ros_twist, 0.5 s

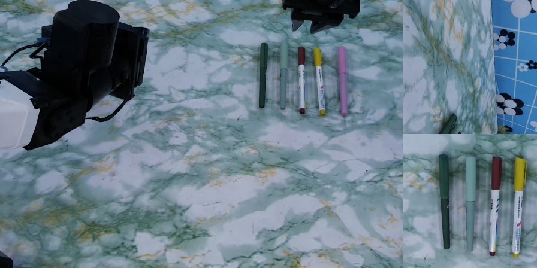R 415 -99 151, 17 8 -98, 1 -100 -8, 25. L 362 145 143, 84 -24 -48, 46 -13 88, 32. Camera -109 9 707, 49 5 -87, 10 -100 0

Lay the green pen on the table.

right_twist: {linear: {x: 0.001, y: -0.002, z: 0.000}, angular: {x: 0.00, y: 0.00, z: 0.00}}
right_gripper: {position: 0.026}
left_twist: {linear: {x: 0.000, y: 0.000, z: 0.000}, angular: {x: 0.00, y: 0.00, z: 0.00}}
left_gripper: {position: 0.032}
